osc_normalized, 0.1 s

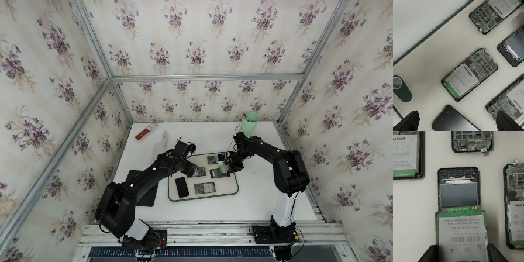R 330 -129 61, -7 46 -89, 100 8 -3, 50. L 313 100 127, 40 -28 -87, -57 -82 0, 78. Camera -123 60 899, 67 -2 -75, -4 -100 -1

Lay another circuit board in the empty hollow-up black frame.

[-0.009, 0.020, -0.017, 0.001, 0.006, 0.007, 0.01, 0.000, 0.000, 0.000, 0.000, 0.000, 0.000, -0.72]
